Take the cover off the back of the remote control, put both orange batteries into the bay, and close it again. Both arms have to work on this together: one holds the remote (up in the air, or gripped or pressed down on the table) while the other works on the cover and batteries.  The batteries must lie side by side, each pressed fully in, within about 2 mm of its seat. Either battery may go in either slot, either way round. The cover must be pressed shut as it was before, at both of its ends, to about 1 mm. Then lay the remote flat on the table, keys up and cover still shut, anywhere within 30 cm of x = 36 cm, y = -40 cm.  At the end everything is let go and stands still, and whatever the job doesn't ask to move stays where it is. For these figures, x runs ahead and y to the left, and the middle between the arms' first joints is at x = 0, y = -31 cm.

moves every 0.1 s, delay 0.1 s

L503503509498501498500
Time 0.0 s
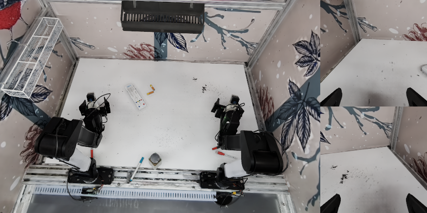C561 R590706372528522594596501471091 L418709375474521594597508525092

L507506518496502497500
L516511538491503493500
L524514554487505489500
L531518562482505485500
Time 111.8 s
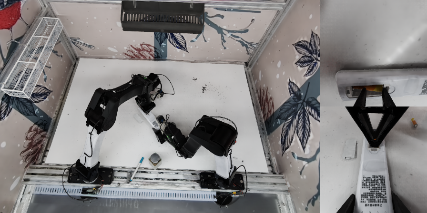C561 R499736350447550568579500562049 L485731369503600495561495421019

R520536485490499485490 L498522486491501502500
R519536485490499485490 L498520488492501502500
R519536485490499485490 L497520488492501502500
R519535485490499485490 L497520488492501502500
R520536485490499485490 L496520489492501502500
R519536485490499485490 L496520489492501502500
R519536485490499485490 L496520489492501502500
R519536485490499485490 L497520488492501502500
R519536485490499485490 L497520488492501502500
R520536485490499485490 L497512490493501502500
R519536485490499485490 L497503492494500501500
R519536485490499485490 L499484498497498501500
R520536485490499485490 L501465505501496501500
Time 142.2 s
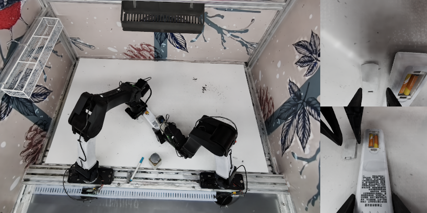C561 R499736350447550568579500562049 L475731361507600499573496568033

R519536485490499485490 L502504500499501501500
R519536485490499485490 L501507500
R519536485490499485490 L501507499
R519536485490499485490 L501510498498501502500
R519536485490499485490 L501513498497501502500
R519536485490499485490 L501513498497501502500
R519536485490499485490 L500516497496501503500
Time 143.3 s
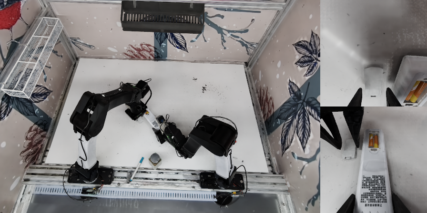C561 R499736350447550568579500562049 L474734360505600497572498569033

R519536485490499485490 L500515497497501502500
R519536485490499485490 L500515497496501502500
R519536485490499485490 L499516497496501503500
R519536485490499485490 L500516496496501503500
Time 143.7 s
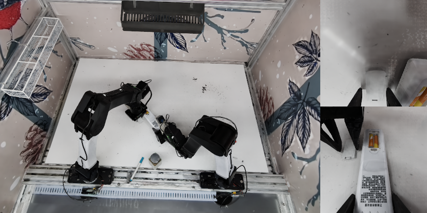C561 R499736350447550568579500562049 L474736360504600495572500569033

R519536485490499485490 L500517496496501503500
R519536485490499485490 L500500500500500500500
R519536485490499485490
R519536485490499485490 L500500499
R519536485490499485490
R519536485490499485490 L500501498
R519536485490499485490 L500503498499500501500
R519536485490499485490 L500503498499500501494
R519536485490499485490 L500503498499501501494
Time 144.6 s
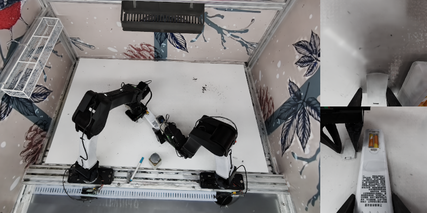C561 R499736350447550568579500562049 L474736359504600494572501569033

R519536485490499485490 L500503498499501501488
R519536485490499485490 L500503498499501501488
R520536485490499485490 L500503498499501501488
R519536485490499485490 L500503498499501501488
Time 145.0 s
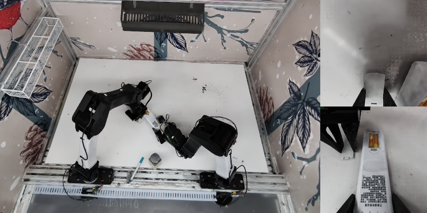C561 R499736350447550568579500562049 L474736359504600494572501569024

R519536485490499485490 L500503498499501501494
R519536485490499485490 L500503498499501501494
R519536485490499485490 L500494498499501501494
R519535485490499485490 L500485499499500500504
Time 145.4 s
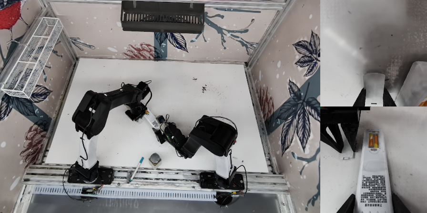C561 R499736350447550568579500562049 L474736359504600494572502569024

R519536485490499485490 L502465503499501500500
R519536485490499485490 L506446509500502498500
R519536485490499485490 L520444524494506495500
R519536485490499485490 L529451531486509492500
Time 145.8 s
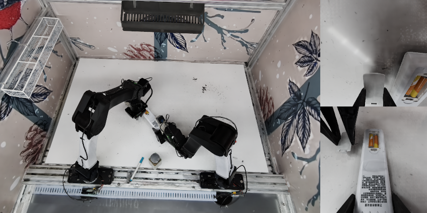C561 R499736350447550568579500562049 L475728361503600492573503569024

R519536485490499485490 L527479525480510493500
R519536485490499485490 L516510507475510495500
R519536485490499485490 L501522485477508499500
R519536485490499485490 L498515483484505499500
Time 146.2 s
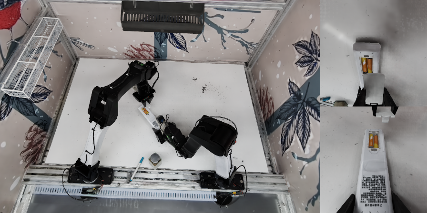C561 R499736350447550568579500562049 L485721373510598480578505562024

R519536485490499485490 L498506488492503499500
R519536485490499485490 L500506495496501498500
R519536485490499485490 L500508497497501499500
R520536485490499485490 L499509498
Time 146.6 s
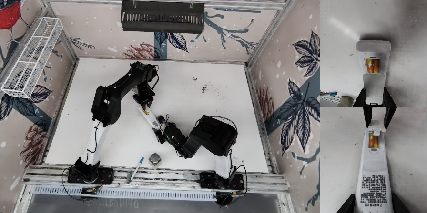C561 R499736350447550568579500562049 L485723370509596472580510559024

R519536485490499485490 L499508499
R519536485490499485490 L500508499
R519536485490499485490 L500508499
R519535485490499485490 L500508499
R519536485490499485490 L500508499
R519536485490499485490 L500507500
R519536485490499485490 L500507500
R519536485490499485490 L500507500
R519536485490499485490 L500507500
R519536485490499485490 L500507500
R519536485490499485490 L500507500
R519536485490499485490 L500507500
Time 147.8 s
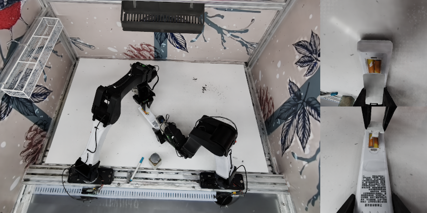C561 R499736350447550568579500562049 L485724369509595471581510558024

R519536485490499485490 L500506500
R519536485490499485490 L500503501
R519536485490499485490
R519536485490499485490
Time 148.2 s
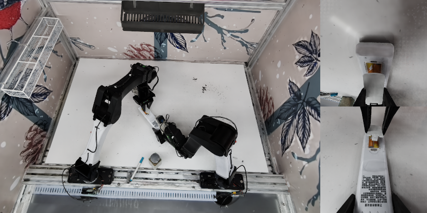C561 R499736350447550568579500562049 L485726369509595470581511558024

R519536485490499485490
R519536485490499485490 L499503500
R519536485490499485490 L499506499499500500500
R519536485490499485490 L499506499
R519536485490499485490 L499506498
R519536485490499485490 L499508498498500501500
R519536485490499485490 L499506498
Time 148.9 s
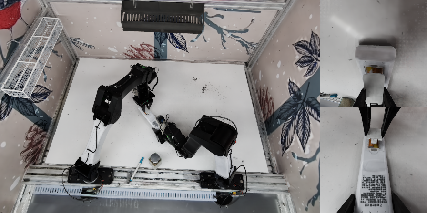C561 R499736350447550568579500562049 L484728369509595469581512558024

R519536485490499485490 L500506499
R519536485490499485490 L500506499499500501500
R519536485490499485490 L500504499
R519536485490499485490 L500507499498500501500
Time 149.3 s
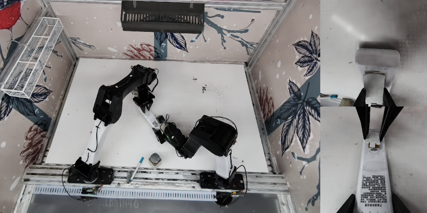C561 R499736350447550568579500562049 L484729368508594467580513558024

R519536485490499485490 L499510498497500502500
R519536485490499485490 L500500500500500500500
R519536485490499485490
R519536485490499485490
R519536485490499485490
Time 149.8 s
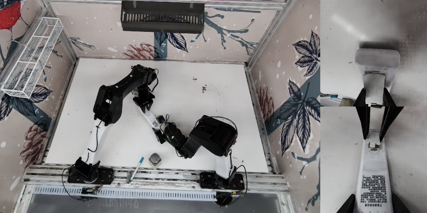C561 R499736350447550568579500562049 L484729368508594467580514558024

R519536485490499485490 L500507500500500500490
R519536485490499485490 L500513500
R519536485490499485490 L502513502
R519536485490499485490 L503512504
R519536485490499485490 L505511507502501499490
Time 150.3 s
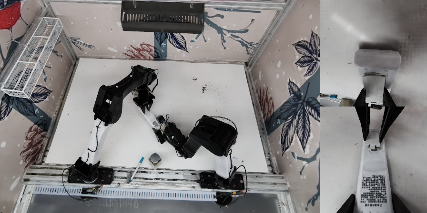C561 R499736350447550568579500562049 L484730368508594467580514558024

R519536485490499485490 L507511510503501498490
R519536485490499485490 L509511513505501497490
R519536485490499485490 L511511515506501497490
R519536485490499485490 L508510516506501498490
R519536485490499485490 L506510518507501498490
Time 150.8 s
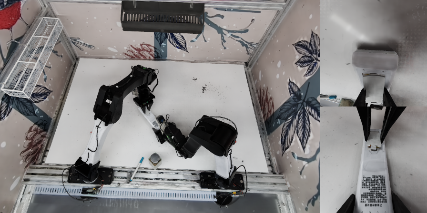C561 R499736350447550568579500562049 L485730369509594467580513558024

R519536485490499485490 L504509520509501497490
R520536485490499485490 L501509522511501496490
R519536485490499485490 L499509520512501495490
R519536485490499485490 L498508520514501494490
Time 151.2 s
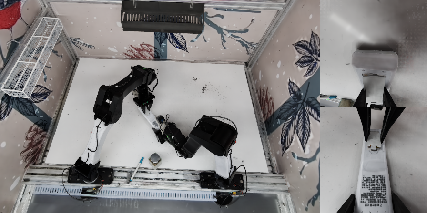C561 R499736350447550568579500562049 L485730369510594467581512558024

R519536485490499485490 L496507518514500495490
R519536485490499485490 L495507516512500496490
R519536485490499485490 L495507516511500498490
R519535485490499485490 L496506517509500499490
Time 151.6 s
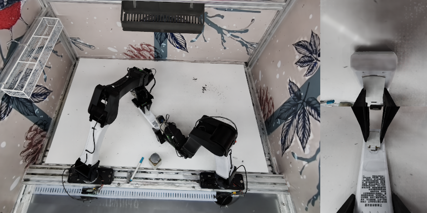C561 R499736350447550568579500562049 L484730369517595472581503558024

R519536485490499485490 L496506516508500501490
R519536485490499485490 L495506515507500501490
R519536485490499485490 L495506515507500501490
R520536485490499485490 L495506515507500501490
R519535485490499485490 L495506515507500502490
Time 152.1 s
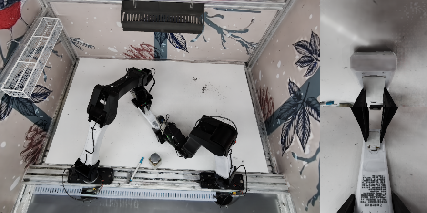C561 R499736350447550568579500562049 L484730369518594473581501558024

R519536485490499485490 L495506515507500502490
R519536485490499485490 L495506515507500502490
R519536485490499485490 L492505516505500501490
R519536485490499485490 L489503517504499500490
R519536485490499485490 L487502519502499499490
R519536485490499485490 L487502521501499499490
R519536485490499485490 L486503521
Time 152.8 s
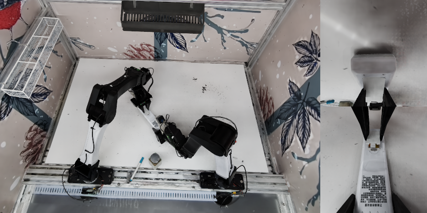C561 R499736350447550568579500562049 L484730369522593471581500559024

R519536485490499485490 L486504522504500502490
R519536485490499485490 L486505522506500503490
R519536485490499485490 L486505522507500504490
R519536485490499485490 L486505522508499504490
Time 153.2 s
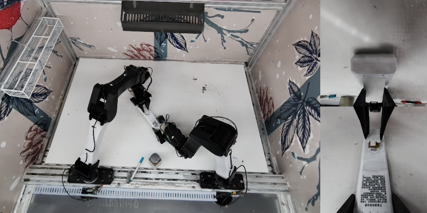C561 R499736350447550568579500562049 L484729370524591466581501559024

R519536485490499485490 L486505522509499505490
R519535485490499485490 L486506522509499505490
R519536485490499485490 L486506522509499505490
R519536485490499485490 L486506522509499505490
R519536485490499485490 L486506522509499505490
R519536485490499485490 L486506522509499505490
R519536485490499485490 L486505521508499505490
R519536485490499485490 L487506519509499507490
R519536485490499485490 L488507517511498509490
R519536485490499485490 L489508516513497511490
R519536485490499485490 L490508514515497513490
R519536485490499485490 L491506513514497513490
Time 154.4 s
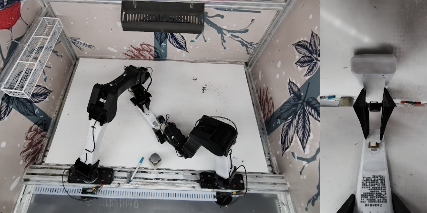C561 R499736350447550568579500562049 L484730370523592468581500559024

R519536485490499485490 L493504511513497512490
R519536485490499485490 L493503512510498509519
R519536485490499485490 L492502512509498508519
R519536485490499485490 L493500511508498506514
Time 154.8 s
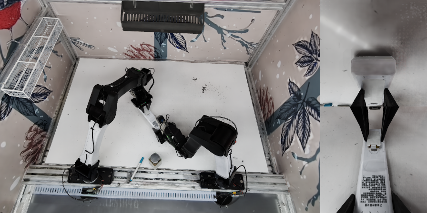C561 R499736350447550568579500561049 L483731370518595475580500560033

R519536485490499485490 L496499507506499504500
R519536485490499485490 L497499506505499504500
R519536485490499485490 L497499506505499504500
R519535485490499485490 L499490503504500504500
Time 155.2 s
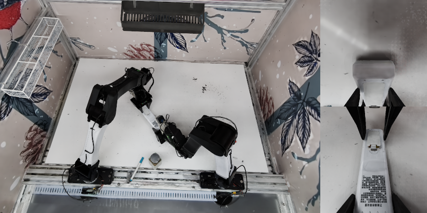C561 R499736350447550568579500561049 L483731371517596477579501561040

R519535485490499485490 L501482500504501504500
R519536485490499485490 L505469497511501506495
R519536485490499485490 L510457494517501509495
R519536485490499485490 L511464494523499510477
R519536485490499485490 L513476497527498510479
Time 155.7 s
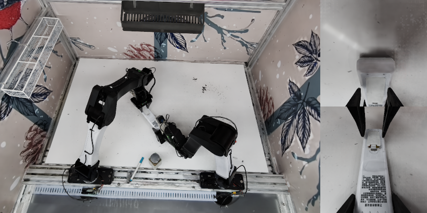C561 R499736350447550568579500561049 L483728371510598484580501560033

R519536485490499485490 L508496500519497508477
R519536485490499485490 L503508505511496507487
R519536485490499485490 L501509507505496504489
R519536485490499485490 L500510503502497504500
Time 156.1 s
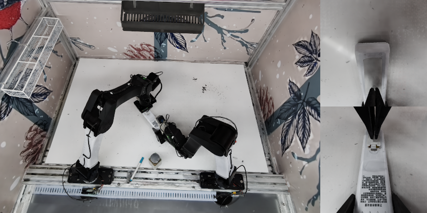C561 R499736350447550568579500561049 L485727368503600500580497560001

R519536485490499485490 L498514498499498504500
R519536485490499485490 L497514497498499504500
R519536485490499485490 L496514496498499505500
R519536485490499485490 L493516496498499506500
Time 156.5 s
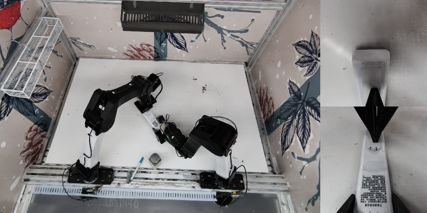C561 R499736350447550568579500561049 L485730369502600501579498561000

R519536485490499485490 L491520495497499506500
R519536485490499485490 L490523493496499507500
R519536485490499485490 L488526491495499508500
R519536485490499485490 L487530490494499509500
R519536485490499485490 L486533489493499509500
R519535485490499485490 L485536487492499510500
R519536485490499485490 L484537487492499510500
R519536485490499485490 L484538486492499510500
R519536485490499485490 L484538486492499510500
R519536485490499485490 L484538486492499510500
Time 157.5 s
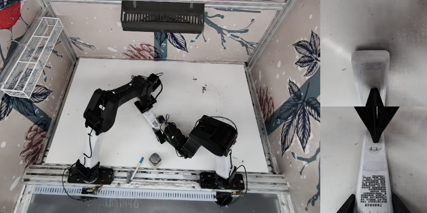C561 R499736350447550568579500561049 L485731370502600501579498561000

R519535485490499485490 L484537486492499510500
R519536485490499485490 L484534486493499510500
R519536485490499485490 L484534486493499510500
R519536485490499485490 L484534486492499510500
R519536485490499485490 L484534486493499510500
R519536485490499485490 L484534486493499510500
R519536485490499485490 L486523488493499509500
R519535485490499485490 L488512490494499507500
R517526486491499486490 L492486494497500504500
R516516488492499488490 L495461498499500501500
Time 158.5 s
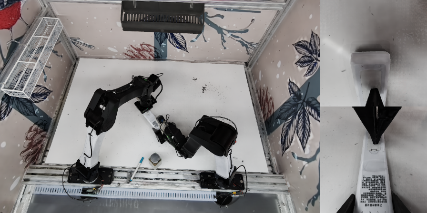C561 R499736350447550568579500561049 L485731370501600500579499561000

R511494491494499491490 L475446499
R506473495497500496490 L458435500501500499500
R498457505495504507490 L438435496
R489442515495508520490 L430435493502502498500
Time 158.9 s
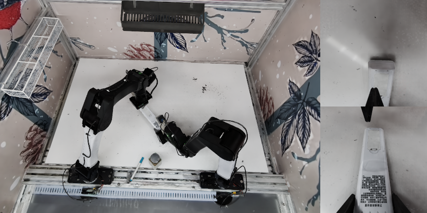C561 R502734348450557566579498562049 L476722372500600499577501563000

R481439526491513533490 L450453509508500486514
R476436535488517543490 L473471526513498474514
R476436539485519548490 L508486545520497462526
R477436538483519551490 L533491558525498455517
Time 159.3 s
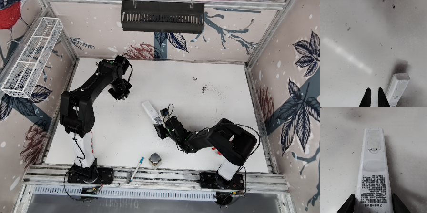C561 R502728351449556565584516552049 L457710377508600504572491569011

R477434538483517553490 L551483563530500451525
R477433539483516554490 L559472565533502449517
R479431540484515554490 L555461557534506448525
R481428540484514555490 L546453548534509448517
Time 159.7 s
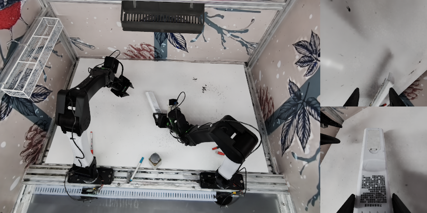C561 R500721360444550566579557525049 L463714391546586522556453568042

R484425540485512555490 L536446530534516450527
R486422540485511556490 L530439514535522452519
R490421540486510555490 L529438497535527458524
R492420538486508555490 L529440484535530465515
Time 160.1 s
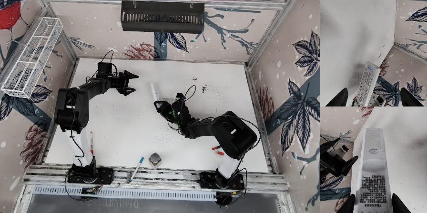C561 R500712371438538568545589491049 L472708402582544535524416549078

R493424532491505547490 L533450484528525476509
R493429525496503540490 L534460489522519485500
R492438516503501529490 L530468494516513492500
R491444511507499521490 L527475495512510495500
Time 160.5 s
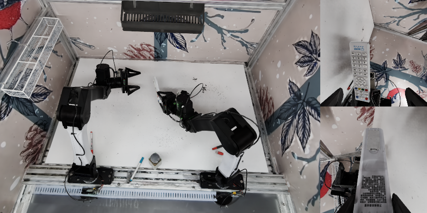C561 R501705379434528570509595470049 L477700400595517527508405531088

R492448510511499515490 L520478496509507497500
R492448510513499513490 L514479498508506497500
R493448511514499511490 L511479498508505498500
R493449511514499511490 L510479499508505498500
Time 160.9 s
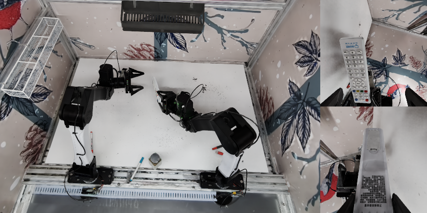C561 R500705379433527569503594466049 L481699399596515524508405529088

R494449511514499511490 L510480499508505498500
R494449511514500511490 L510480499508505498500
R494449511514500510490 L510480499508505498500
R494449511515500510490 L510480498508505498500
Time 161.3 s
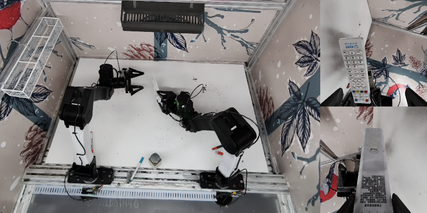C561 R500704379432527569502594466049 L481699399596515524508405529088

R494449511515500510490 L510480498508505498500
R494449511515500510490 L508482499508504498500
R494449511515500510490 L508485498506504499500
R494449511515500510490 L508486498506504499500
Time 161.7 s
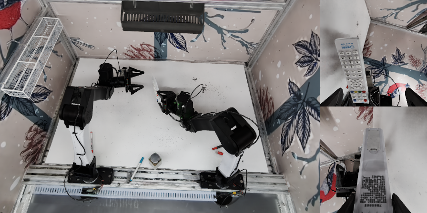C561 R500704379432526569502594466049 L481698399596514524507404527088

R495453510514500509490 L507487498505504499500
R497462506511500507490 L507487497505504499500
R500473503508500505490 L507488497505503499500
R501480501506500504490 L507488498505503499500
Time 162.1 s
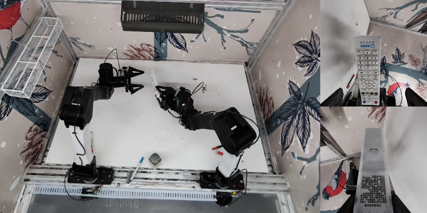C561 R498697382431518570497596473049 L481697399596513524507404526088

R501481501506500504490 L507488498505503499500
R501480501506500504490 L507488498505503499500
R501481500506499503490 L507488498505503499500
R501482500505499503490 L507487498505503499500
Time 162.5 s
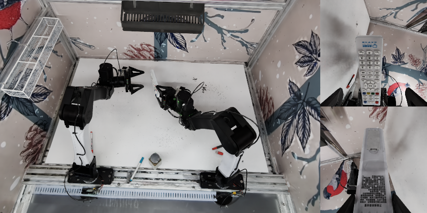C561 R498696382431517571497596474049 L481697399596513523507404526088

R501482500505499503490 L506488498505503499500
R500482500505500503490 L504490499504502499500
R500482500505500503490 L502491499503501499500
R500482500505500503490 L502492500
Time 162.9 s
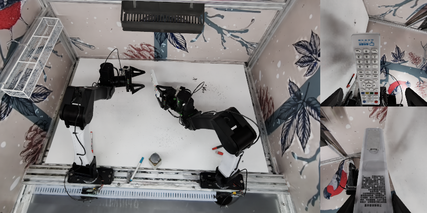C561 R499696382431517571497596474049 L483696399597512522507403524088

R500482500505500503490 L502493499
R500482500505500503490 L502493499
R500482500505500503490 L501494499
R500483500505500503490 L502494499
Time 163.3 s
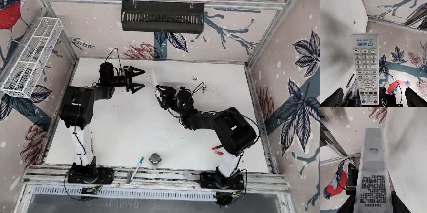C561 R499696382431517571497597474049 L483696399597512522507403524088

R500484500505500503490 L502494499
R500487500504500502490 L501494499
R500491500503500501490 L502494499
R500492499 L502494499
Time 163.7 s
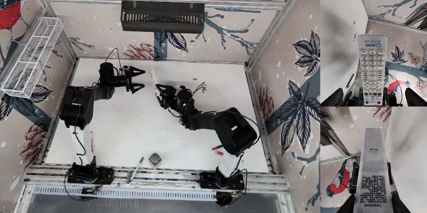C561 R499694382431514571495597476049 L483696399597512522507403524088

R500492499 L501494499
R500493499 L501494499
R501493500 L502494499
R500494500 L502494499
R500494499 L501494499
R500494499 L501494499
R500494499 L506495500
R500494499 L510496502501502500500
R500494499 L517498504
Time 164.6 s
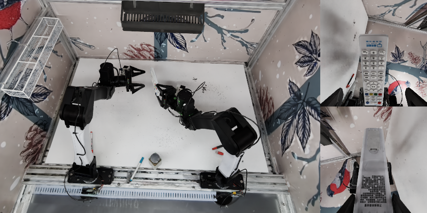C561 R499693382431514571495597477049 L483696399597512522507403524088

R500495500 L522500507500501499500
R500496500 L523504507
L521505508
L518501509
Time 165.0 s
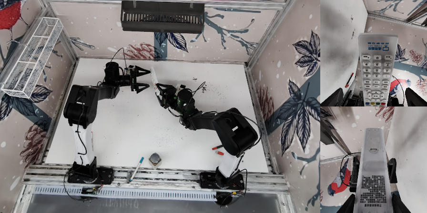C561 R499692382431512571495597478049 L489696399598511518507403523088

L516498511502497500500
L513497510502497500500
L510498509502497500500
L505499507
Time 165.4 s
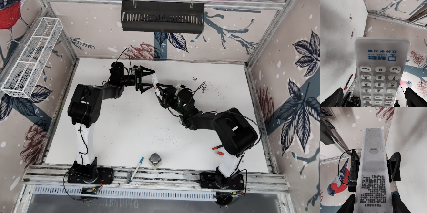C561 R499692382431512571495597478049 L495697400598511518507403524088

L502499507
L501498506501498500460
L501498506502498500460
L500497505502498500460
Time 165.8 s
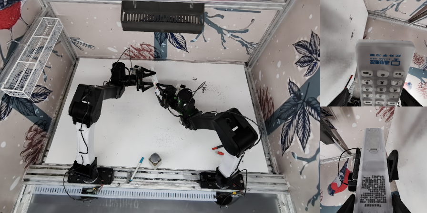C561 R499692382431512571495597478049 L496697401598511519507403524061

L500501503500498500474
L500501503500498501476
L500501503500498501476
L500501503500498500477
